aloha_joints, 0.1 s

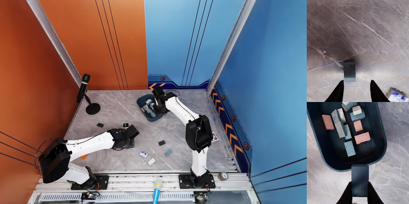R joints 28 111 97 -57 3 11, 403 -106 137, 33 10 -94, 27 -96 -1, 23. L joints -51 86 51 -42 -14 -53, 213 104 56, 33 -2 -94, 5 -100 3, 42. Camera -126 -61 874, 64 0 -76, -1 -100 -1
[-0.892, 1.498, 0.887, -0.725, -0.243, -0.920, 0.45, 0.487, 1.940, 1.701, -0.989, 0.059, 0.195, 0.25]

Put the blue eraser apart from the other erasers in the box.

[-0.890, 1.497, 0.860, -0.737, -0.275, -0.939, 0.46, 0.426, 2.271, 2.175, -1.132, -0.034, -0.053, 0.12]
